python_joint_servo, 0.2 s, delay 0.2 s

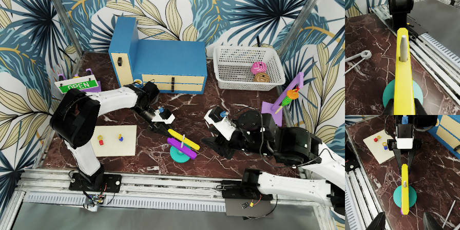R joints 69 40 59 -57 7 5, 105 -109 276, 39 68 -62, 87 -50 -1, 41. L joints -33 99 62 -48 66 84, 176 10 130, -48 -78 -40, -86 51 2, 18. Camera -173 6 848, 52 0 -86, 4 -100 2
right.servo_j([1.197, 0.696, 1.034, -0.999, 0.125, 0.081])
right.gripper.move(0.041)
left.servo_j([-0.578, 1.733, 1.086, -0.832, 1.147, 1.462])
left.gripper.move(0.018)

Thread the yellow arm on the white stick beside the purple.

right.gripper.move(0.042)
left.servo_j([-0.576, 1.731, 1.085, -0.845, 1.141, 1.467])
left.gripper.move(0.000)
